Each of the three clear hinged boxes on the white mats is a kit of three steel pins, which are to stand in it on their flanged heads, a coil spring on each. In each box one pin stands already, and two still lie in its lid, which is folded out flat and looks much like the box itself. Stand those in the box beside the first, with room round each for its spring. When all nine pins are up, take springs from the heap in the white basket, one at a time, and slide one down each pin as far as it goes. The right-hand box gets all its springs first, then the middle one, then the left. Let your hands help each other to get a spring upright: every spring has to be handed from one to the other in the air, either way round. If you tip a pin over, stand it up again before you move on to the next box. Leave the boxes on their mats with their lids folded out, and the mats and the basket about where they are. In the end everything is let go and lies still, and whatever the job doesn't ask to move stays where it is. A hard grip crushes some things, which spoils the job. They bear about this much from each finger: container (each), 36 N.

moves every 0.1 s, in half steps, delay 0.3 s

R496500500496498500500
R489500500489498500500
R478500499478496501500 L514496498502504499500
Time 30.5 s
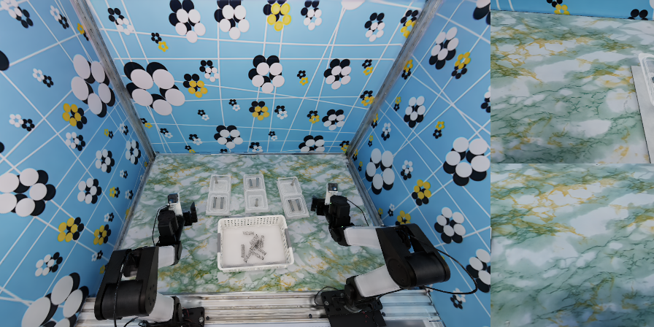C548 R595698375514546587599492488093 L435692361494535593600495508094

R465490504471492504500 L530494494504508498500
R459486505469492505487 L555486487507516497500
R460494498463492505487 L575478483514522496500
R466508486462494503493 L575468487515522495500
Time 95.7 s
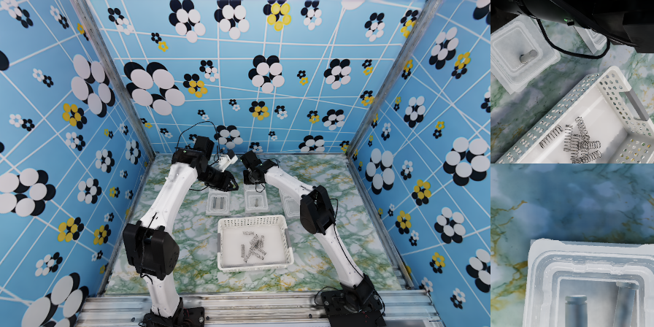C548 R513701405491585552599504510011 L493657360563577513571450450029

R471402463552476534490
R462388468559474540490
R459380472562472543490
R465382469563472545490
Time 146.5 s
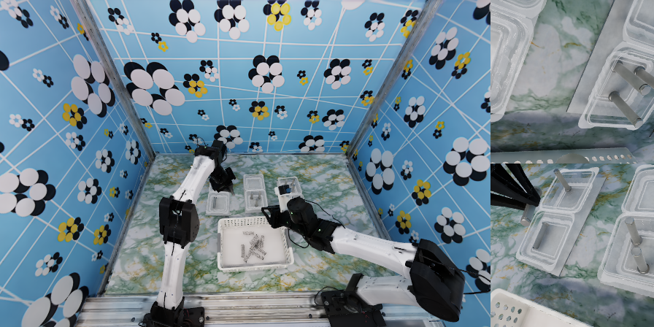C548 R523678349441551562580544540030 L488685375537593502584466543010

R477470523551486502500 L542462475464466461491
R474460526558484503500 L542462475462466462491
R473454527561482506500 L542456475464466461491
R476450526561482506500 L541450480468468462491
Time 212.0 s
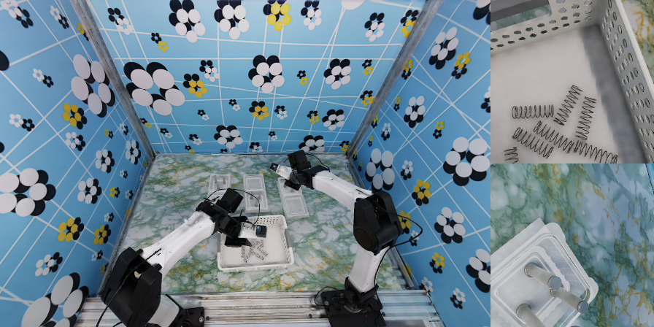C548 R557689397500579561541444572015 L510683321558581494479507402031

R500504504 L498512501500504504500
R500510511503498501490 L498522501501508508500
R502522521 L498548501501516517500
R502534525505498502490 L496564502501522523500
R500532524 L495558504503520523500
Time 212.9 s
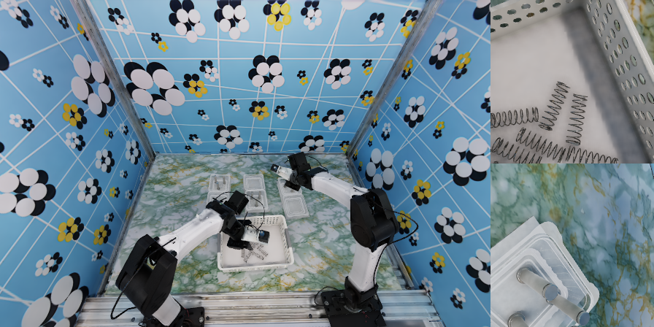C548 R559693400500578562541443571015 L512692321551585486469503405031

R496512511 L489530505505512515500
R494512507 L491524504504510514500
R496508506 L489522505504508514500
R495506504 L489524505504508514500
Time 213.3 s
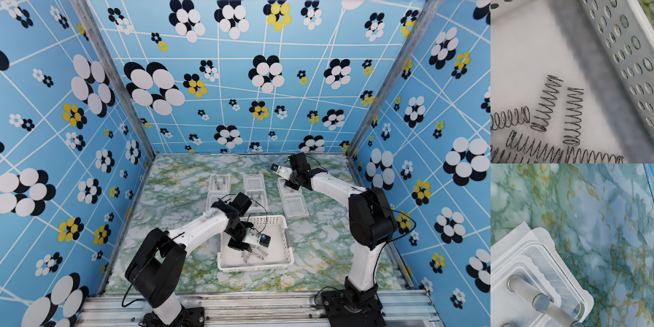C548 R559694402500577564541441570015 L512698321544588484461502408031

R495506504 L491526504504508514500
R494508502 L491524504503508512500
R494508502 L491516504502506510500
R494508502 L492510506503504507500
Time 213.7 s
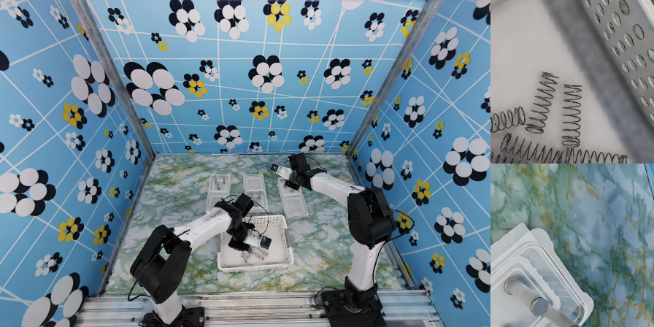C548 R559695403500576565541441570015 L512700321541590483458502409031

R494506501 L492506506503502507500
R494506501 L491506504501502508500
R494504501 L491506504501500508500
R496502502 L492506501501500506500
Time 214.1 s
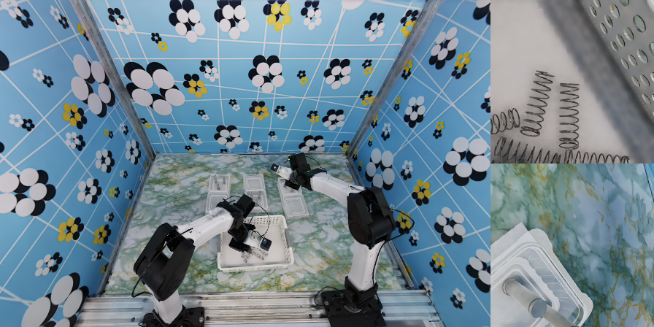C548 R559695403500576565541441570015 L512702321539590482456501410031

L493506499
L495504498
L497504499
hold
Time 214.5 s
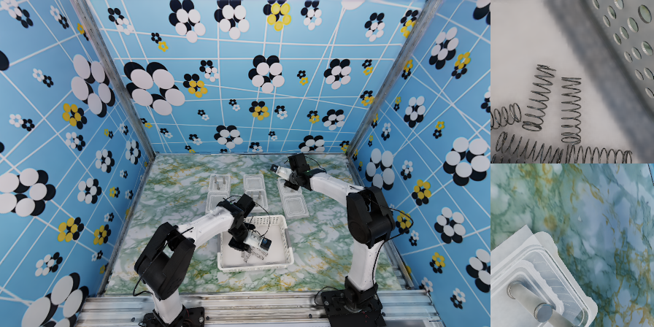C548 R558696403499577564541442571015 L511702321537591483455501411031

hold
hold
R505498502502502499490
R508496503
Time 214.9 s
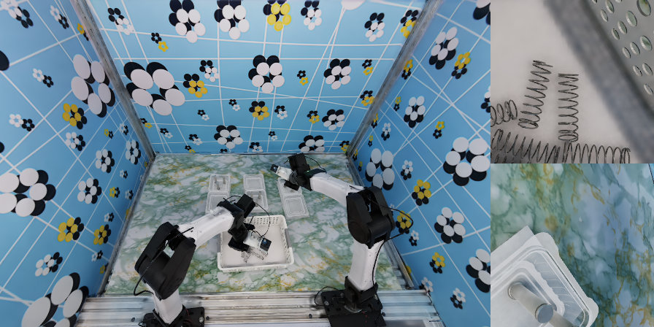C548 R558696403499577564541442571015 L511703321536592483455501411031

R512496503502504499490
R515498504
R515498504500510504490
R512498503500516511490
R509500505501522517490
R507500506501528523490
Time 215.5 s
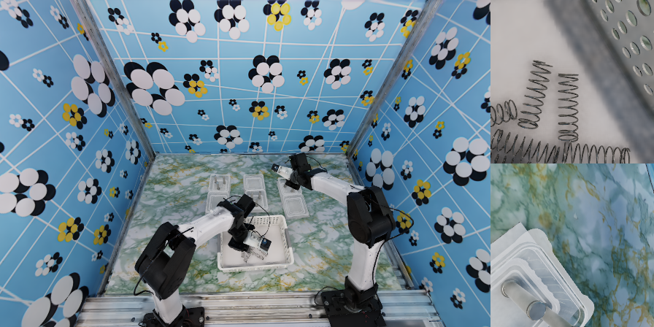C548 R560696403499577564542442570015 L511703321536592483455501411031

R507498506500536530490
R507500506500540535490
R507498506500544539490
R507498506500546541490
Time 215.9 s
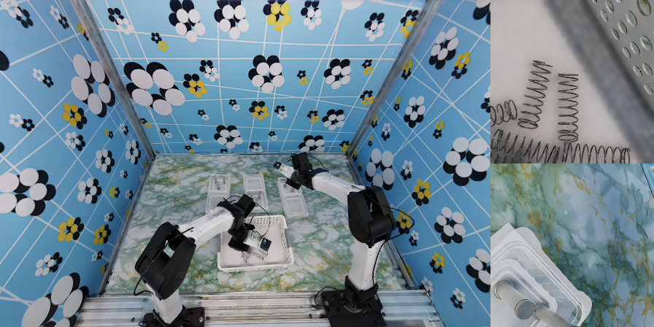C548 R562696404500576565553445564015 L511703321536592483455501411031

R507498506500546541490
R507498506500546541490
R506502504499546542490
R508504503499546542490
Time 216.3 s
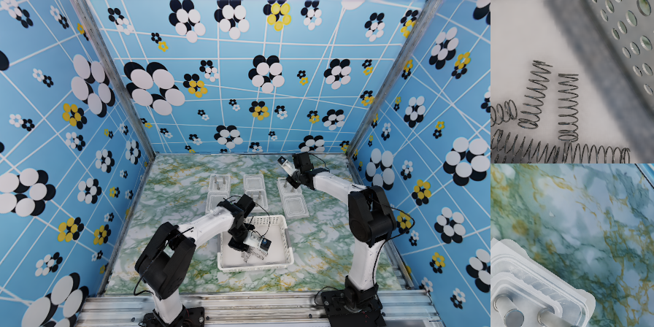C548 R563695405500576565574456551015 L511703321536592483455501411031

R508506503497548543490
R510508502496548541490
R509510500496548541490
R511512500496548541490
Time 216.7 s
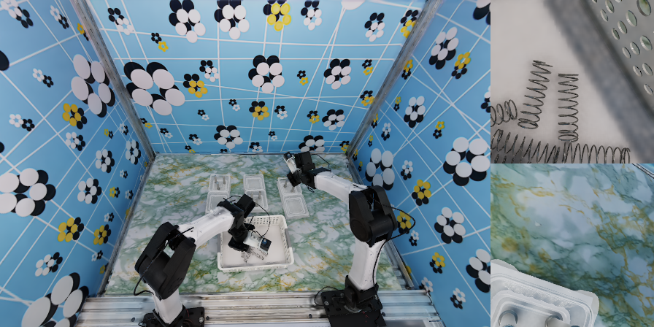C548 R564695406500576565588469536015 L511703321536592483455501411031

R509514500494544537490
R511516500495540535490
R506516499495528524490
R502518499496518515490
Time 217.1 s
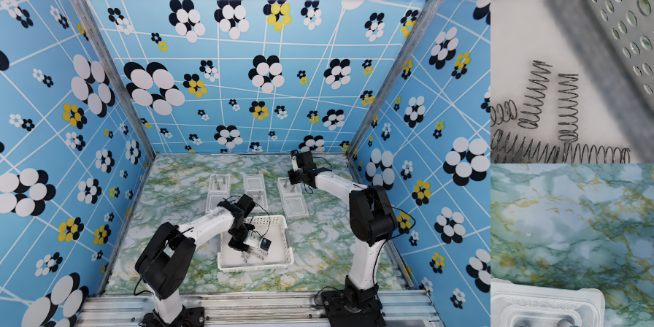C548 R566696406499577564598489515015 L511703321536592483455501411031

R500516500497512508490
R500516500498508505490
R500514500499506503490
R499514503
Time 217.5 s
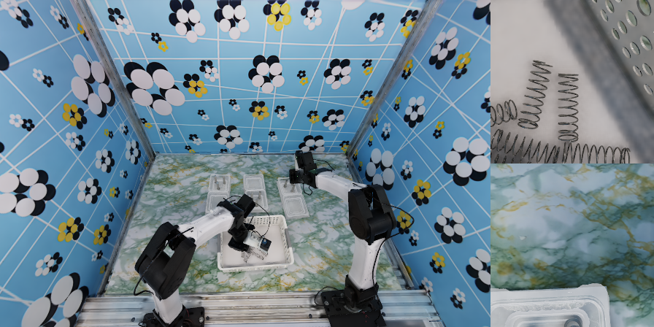C548 R566699406499578562600498505015 L511703321536592482455501411031

R500518500498504501490
R500522500
R502520499
R500520500498504501490
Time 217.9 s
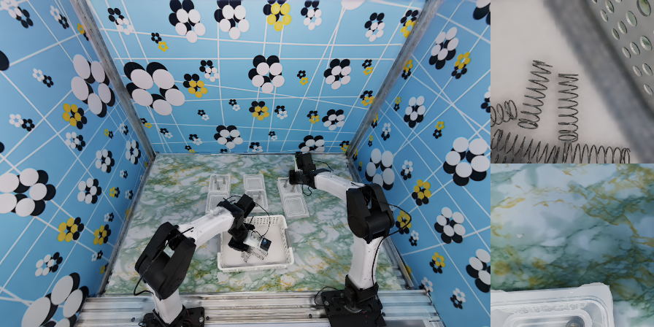C548 R566701406499579561600499504015 L511703321536592482455500411031

R502520499
R502522499496504500490
R501516497
R501508497
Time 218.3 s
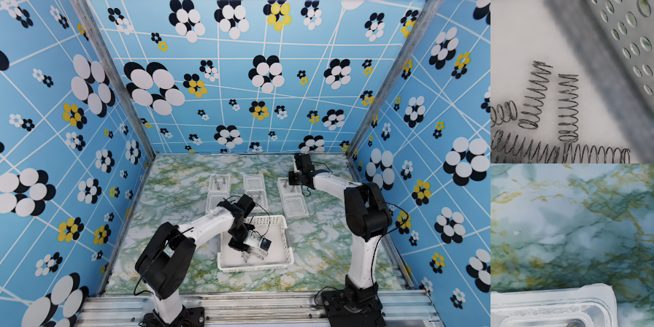C548 R566704407499580561600498504015 L511703321536592482455501411031

hold
hold
hold
R502498499501502502514 L508508494
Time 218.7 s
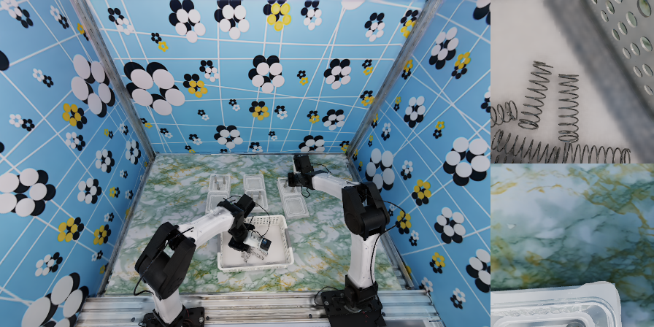C548 R566706406500581559600498504015 L511703321536592482455501411031

R500498500500502500506 L519518488
R500496500500500500509 L528538484
R500496500 L530556478
R501476502504498500500 L520556487
R499454503510498502500 L514548496
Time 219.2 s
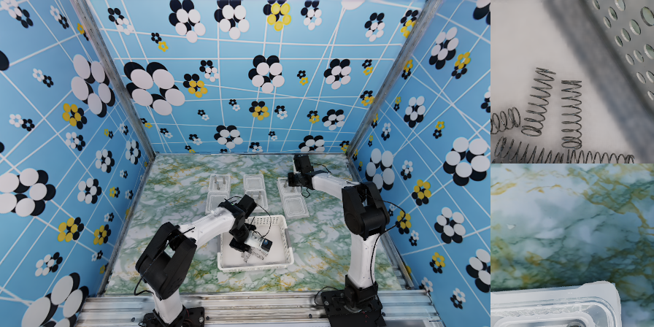C548 R566706406500581559600498503023 L513703321537591483454502411031

R499426503517498504500 L509530505502494499500
R497396503522498506500 L506520504
R497386503524498505500 L504514500
R488392483519498503500 L501512497
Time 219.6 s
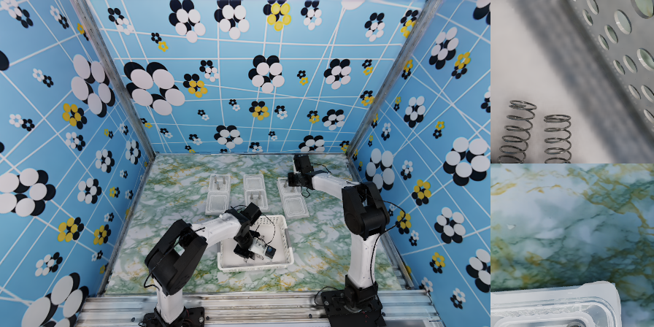C548 R566706406499580559600499503025 L516711318536591481454500411031

R484410463510498502500 L498512496
R488438462 L498510494
R483464446495500498500 L498510494
R485488439489500494500 L496508495
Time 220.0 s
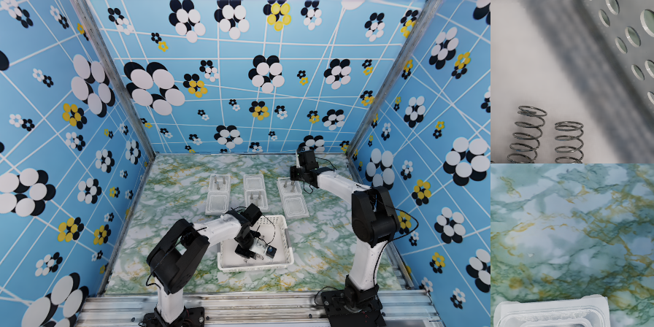C548 R566691407497574567600501503025 L517713319537591483454502411031

R487498434486502493500 L496508495
R489496439486502493500 L496508495
R495490448491502495500 L497504497
R500488461494502496500
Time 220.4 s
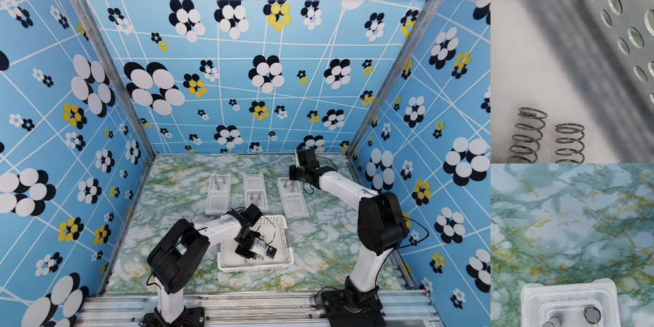C548 R562686400496576565600501504025 L517713318537591482455501411031

R502488464496502495500
R500488470496502495500
R497488468
R496488467496500495500
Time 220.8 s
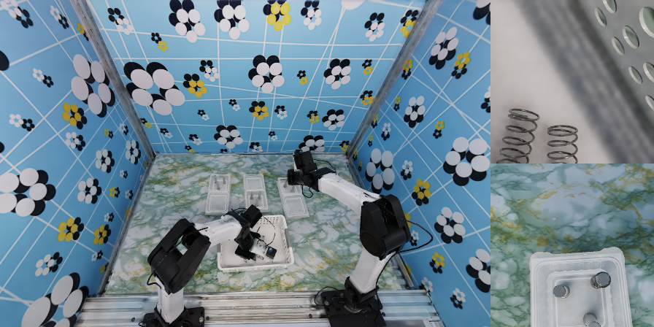C548 R561686395498579562600500503025 L517714318537591482455500411031

R499486468
R501486471497500497500
R503486477
R504488483
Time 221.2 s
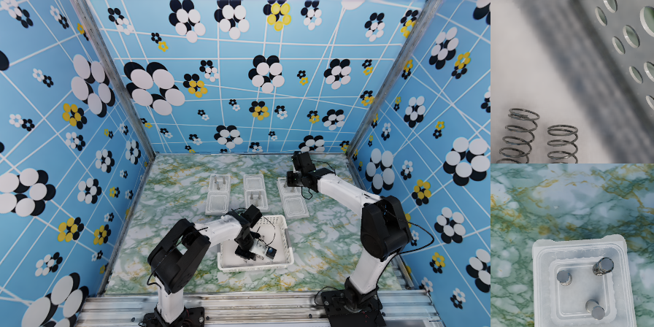C548 R559687392499580560600499503025 L517714318537591482455500410031

R503486486
R501484487
R502484488
R500486491
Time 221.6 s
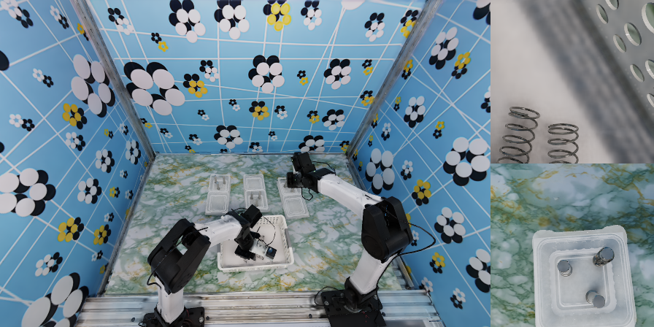C548 R560687391499581558600499503025 L517714318536591482455500410031

R502494495
R502502495
R503506497
hold
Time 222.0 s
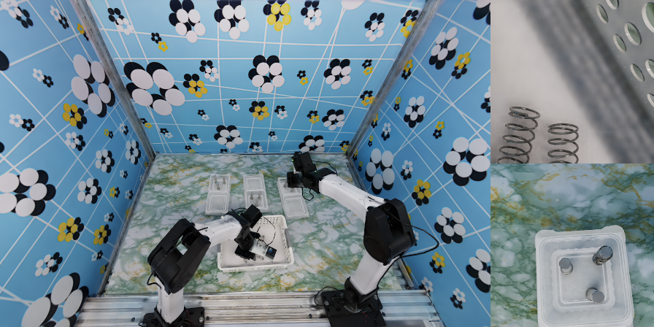C548 R559684390499580560600499503025 L517714318536591482455500410031

hold
hold
L500500500502500499470
L500500500500500500470
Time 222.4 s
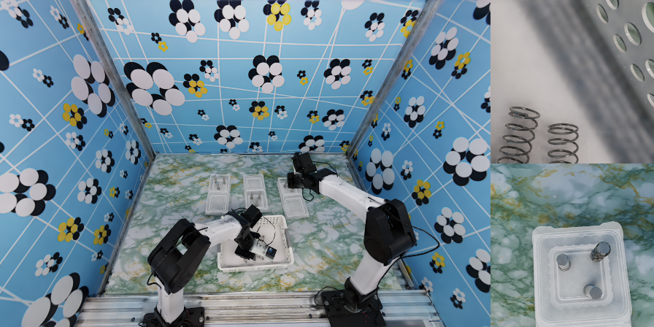C548 R560685389500581559600498503025 L517714318536591482455500410031

L500500500500500500486
L500500500500500500486
L500500500502500499486
L501492502
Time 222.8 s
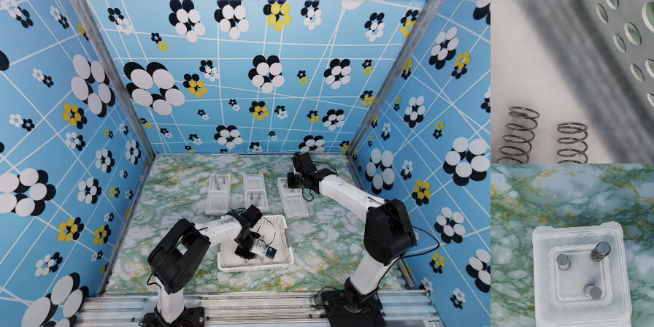C548 R560685389500581559600498503025 L516714318536591482455500410015

L504486505505500496490
L506466508509500492490
L508446514514500487490
L512418519523500482490
L514404518525500478490
L510422513521500482490
R495496498503496501500 L507424512520498480490
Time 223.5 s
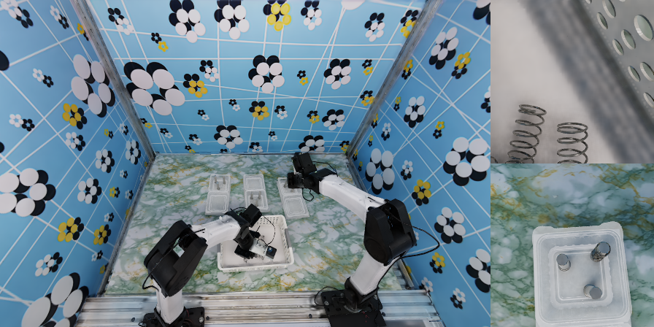C548 R560685389500581559600498503025 L517710319539591486456505411015

R492496492503492503500 L507424512520498480490
R490494491503490503500 L507422512519500479490
R479490481508478508500 L511420526518496471490
R467486473511468510500 L512428538513494464490
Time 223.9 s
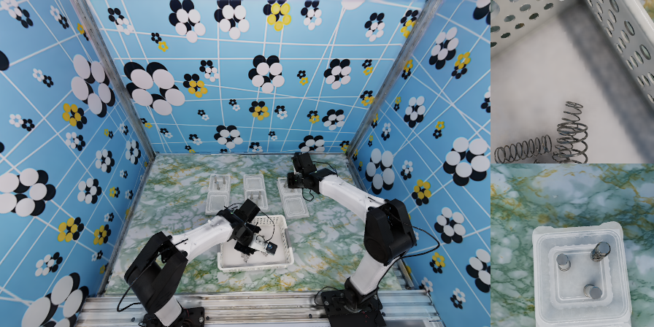C548 R560685389500581559600498503025 L518697320548588496457520412015

R455482461514458513500 L512442554506488454490
R446474460518450516500 L515452561501488447490
R439470461521446519506 L519456564499488442490
R439472461523444518506 L525452568499488437490
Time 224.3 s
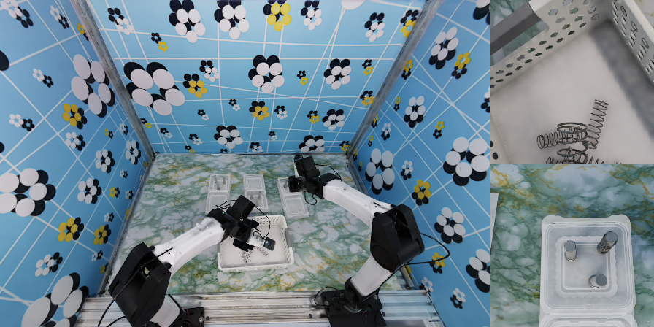C548 R558684383491579561599500514025 L518687325559581504464531412015

R438472462523444518507 L528452569500488435490
R435470461523442518500 L528456569498490435490
R435468461523442518500 L526452570500490435490
R435468456523442518500 L524446570502490434490
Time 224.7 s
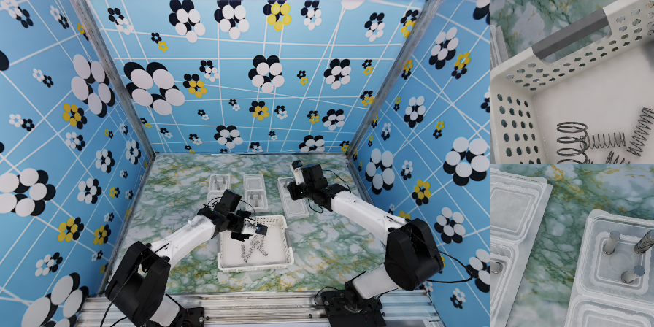C548 R553682377474573563594505533031 L517685333574567509479536409015

R438468453521442519500 L521442569503490436490
R439470450521440519500 L520438572505490435490
R439470450521442519500 L518436571505490437490
R445472454521446517500 L512438562507490440490
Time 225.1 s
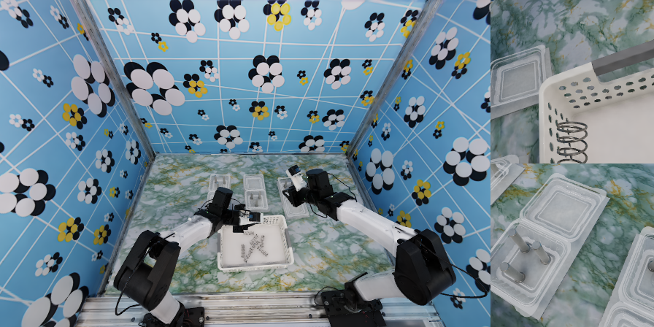C548 R547679370454565560583508556034 L518684343588546514497534406015

R455476461518456516500 L508438549509492450490
R460478467515462515500 L504436540510494457490
R465480469514466512500 L502440534510496463490
R468482472511470510500 L500450530510496467490
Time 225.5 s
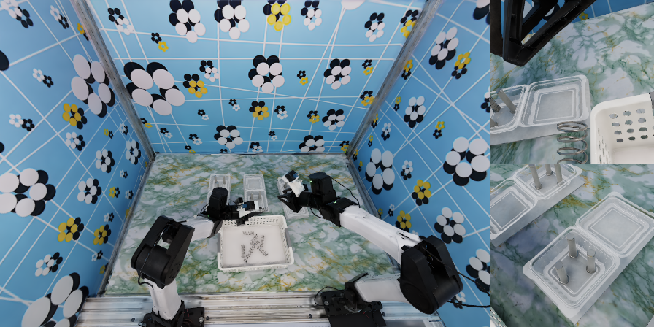C548 R539676363434556550565508576034 L520682354595521522515529405015

R472484475510472509500 L499458529510496472490
R474488474508476509500 L499456527511494476490
R475490474508476509500 L497454529512494477490
R475492474508476508500 L496454532512492477490
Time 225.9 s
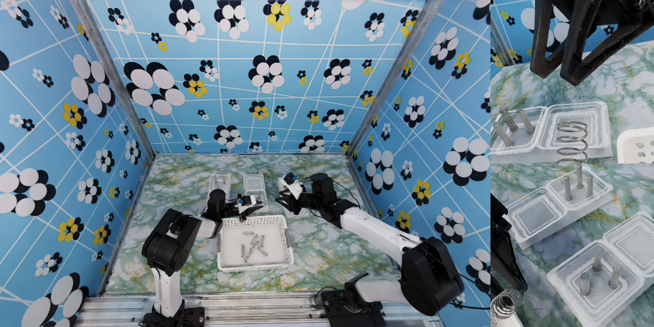C548 R536674360427551545556507583034 L520680357597509524521526406015

R480490478508480508500 L496460532511492480490
R482492484505484507500 L493466525511494484490
R486494488504488505500 L494468520510494489490
R489496490502490506500 L493470518511494491490
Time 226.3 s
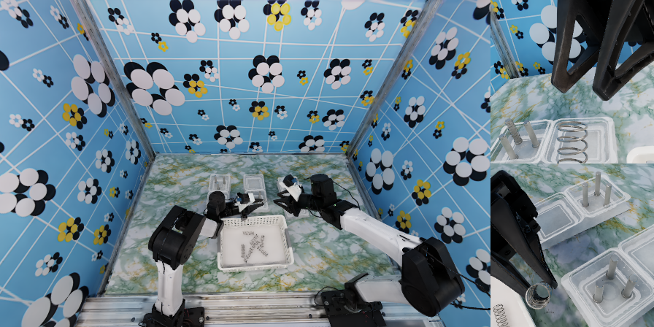C548 R534673358422548540549505587034 L521678359597500525524523406015

R490496491502490504500 L495474518510494493490
R490496491502490504500 L495476518510496493490
R492498492502492504500 L496482515508496494490
R494500496 L496490511506498498490
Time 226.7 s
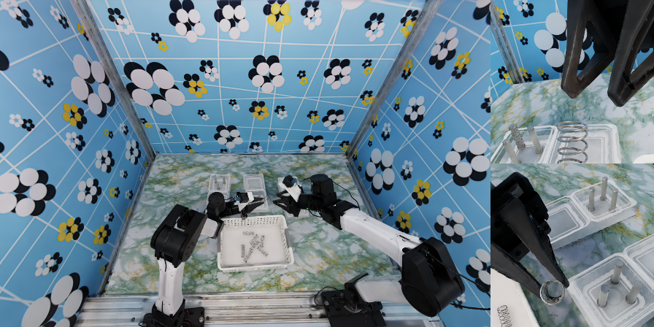C548 R533672357421547539546505588034 L521676360597497526526523406015

R497502497 L499498503
R499504498
R500506500
R500506500
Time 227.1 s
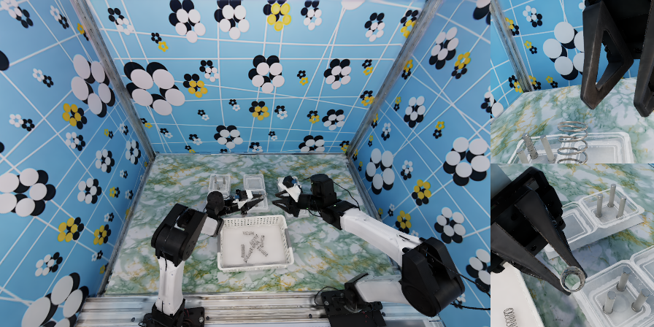C548 R532671356419545537543504590034 L520674362596494527528526408015

R501506502
R501506502
R501506502
R501504502
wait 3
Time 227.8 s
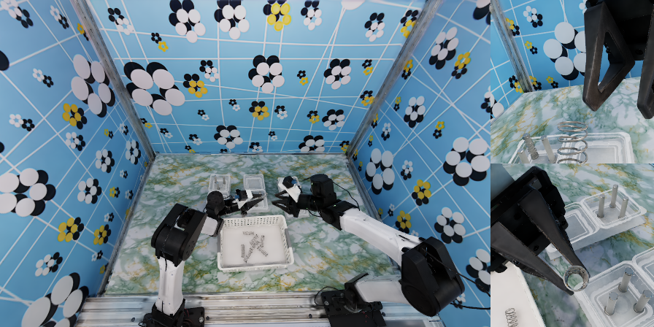C548 R532671356418545537543505590034 L520674362596494527528526408015

R493502505
R486500508
R473498514499502498500
R469492520
R468480527
R479474527503506503500
